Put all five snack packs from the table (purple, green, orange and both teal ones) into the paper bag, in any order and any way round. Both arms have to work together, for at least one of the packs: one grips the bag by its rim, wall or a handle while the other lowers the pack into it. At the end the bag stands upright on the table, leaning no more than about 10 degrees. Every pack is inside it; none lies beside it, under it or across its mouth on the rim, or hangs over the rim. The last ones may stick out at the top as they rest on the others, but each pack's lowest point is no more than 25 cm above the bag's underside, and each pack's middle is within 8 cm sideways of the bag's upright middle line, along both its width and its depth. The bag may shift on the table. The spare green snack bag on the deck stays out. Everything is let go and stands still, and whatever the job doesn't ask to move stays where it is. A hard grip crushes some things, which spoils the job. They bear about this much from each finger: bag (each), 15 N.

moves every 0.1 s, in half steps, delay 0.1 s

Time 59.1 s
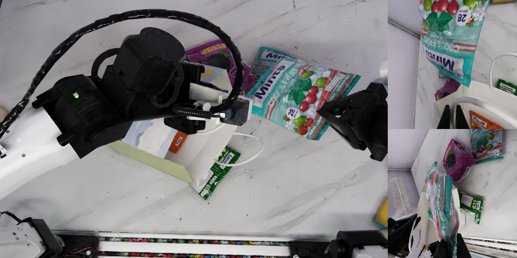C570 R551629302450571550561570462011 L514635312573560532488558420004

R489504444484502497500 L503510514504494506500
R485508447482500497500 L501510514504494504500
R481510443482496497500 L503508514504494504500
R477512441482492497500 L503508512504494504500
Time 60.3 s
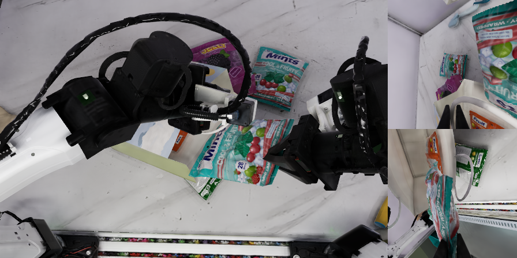C570 R530641288440579515568559456011 L515637314571561535488560421004

R447544575518506503500
R449544574518508503500 L502492500
R461534566516508503500 L506482500500498492500
R469526556516508503500 L506484498500500492500
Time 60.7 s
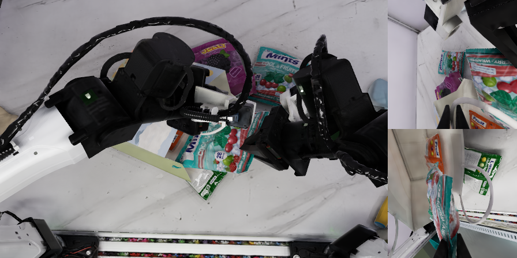C570 R522648294439578514567560457011 L515638314569563536486560421004

R474520551518508503500 L504488498
R474524545516506501500 L502490498
R478526541512506501500 L502492496
R486518537512508499500 L502492496
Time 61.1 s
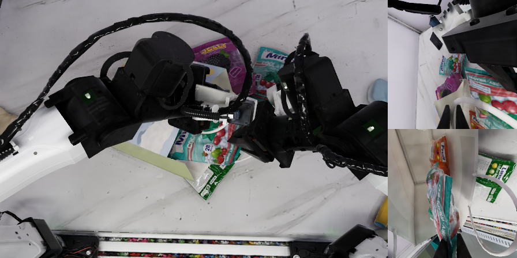C570 R518651298437576516566563459011 L515638314570562536488559420004

R490514533512508499500 L500494496
R489514529512508499500 L498494498
R489518529512506499500 L498494498
R489522529510506500500 L498496498
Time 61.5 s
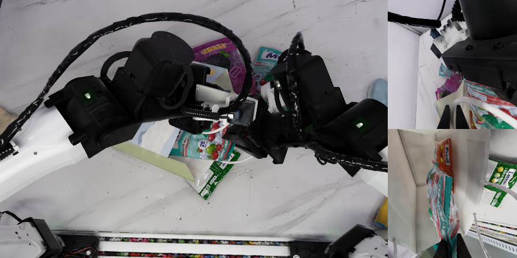C570 R515653300436575516565564459011 L515637314571561535488559420004

R489520529510506500500 L498496498
R491514526510506500500
R495508522510506500500
R499506518510506500518
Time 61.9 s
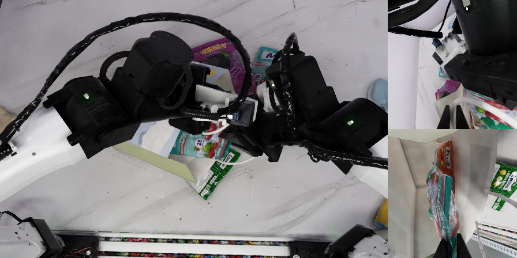C570 R514655302436575517565564459011 L516637313571561534488559420004

R499506516510506498518
R501508516508508498512
R503510514508508496500
R507510516508508496500
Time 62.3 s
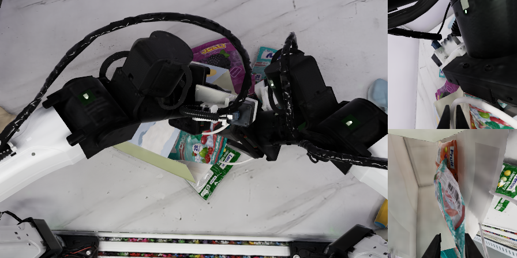C570 R513654302435574517564566460028 L516637313572561534488559420004

R507508512506506496500
R506502510506504498500
R504500506
R502498502
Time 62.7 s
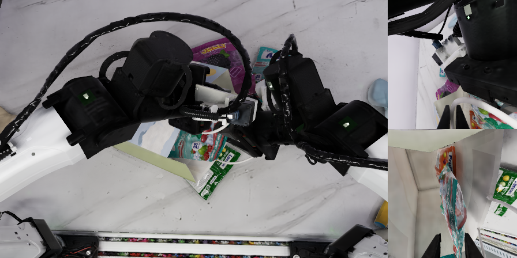C570 R514656304436574520564566460028 L515637313571561535488559420004

hold
hold
hold
hold
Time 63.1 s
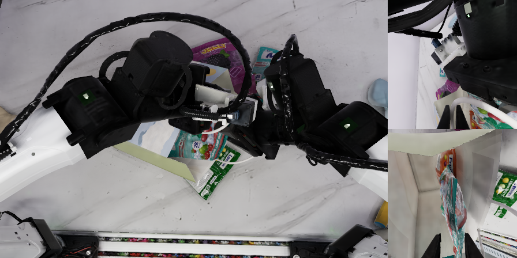C570 R514655304436574522564566461028 L515637313571561535488560421004

R520482489
R539468482
R561452477502502498500
R571442479504504498500
R549456480
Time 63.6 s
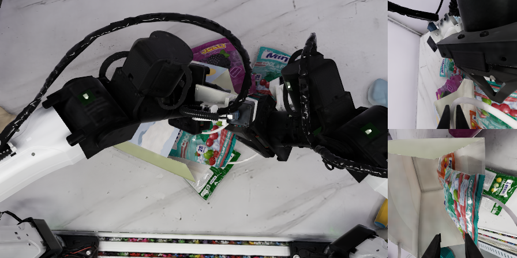C570 R520650303437573526562568461028 L515637313571561535488560421004

R534472498510506500500
R525486515516514499500
R526486533524524501514
R530484549530532503514
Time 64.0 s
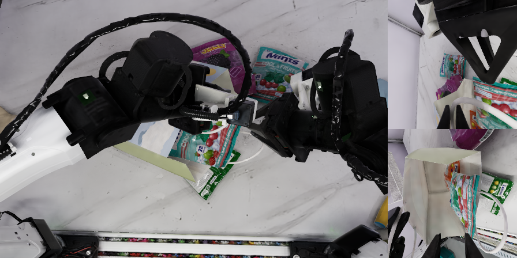C570 R525644303437569535559572464031 L515637313571561535488560421004

R529482557532538506508 L482486509494500494500
R527482559532540508500 L467472520489500486500
R520488549526534509500 L447460532483500479500
R512494541520528509500 L440454537481500475500
